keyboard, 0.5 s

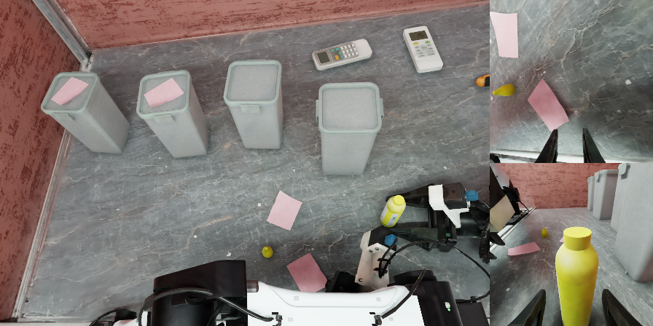R 163 661 228, -98 8 17, 17 1 99, 56. L 50 656 105, -29 86 41, 84 44 -32, 22. Camera 697, -14 87 47, 99 16 0

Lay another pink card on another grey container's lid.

L> a8 f10 w10 q2 j2
